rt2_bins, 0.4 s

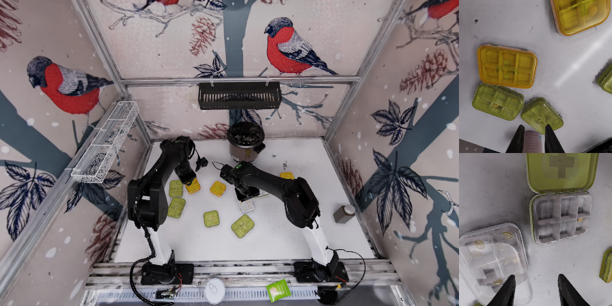R 306 -50 65, 14 -33 -93, 21 -91 35, 42. L 354 251 123, -2 0 -100, -81 -59 1, 19. Camera -118 50 887, 65 0 -76, -1 -100 -1

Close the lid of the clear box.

0 129 127 121 125 131 127 137 128 128 128 128 128 128 203
